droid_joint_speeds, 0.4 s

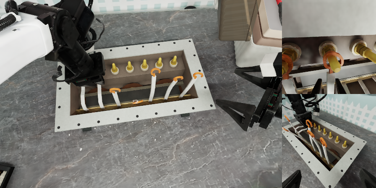R joints -4 50 30 -10 -48 -22, 268 -196 208, 62 70 -35, 74 -67 -1, 93. L joints -23 117 95 -61 11 -26, 373 123 89, 2 -20 -98, 8 -98 20, 21. Camera 102 23 565, 42 -5 -91, -9 -100 1

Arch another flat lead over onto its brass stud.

[0.00, 0.00, 0.00, 0.00, 0.00, 0.00, 0.00, -0.24, -0.88, -0.93, 0.74, -0.44, -0.09, 0.77]
